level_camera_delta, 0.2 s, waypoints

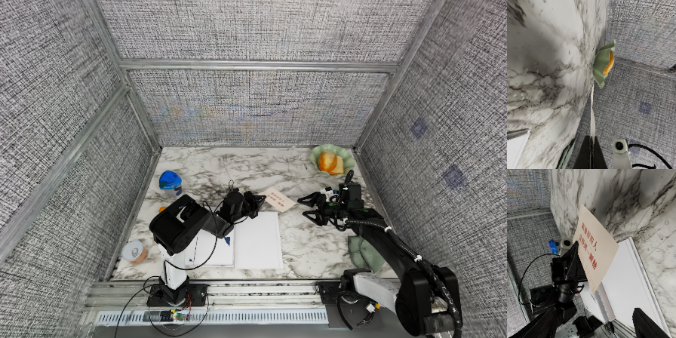R 205 717 410, -76 51 39, 39 85 -35, 66. L 56 774 488, 75 25 62, 6 -95 31, 1. Camera 868, 1 77 64, 100 -2 0

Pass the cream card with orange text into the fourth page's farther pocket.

R486468520514511511499 L486462502504487484499
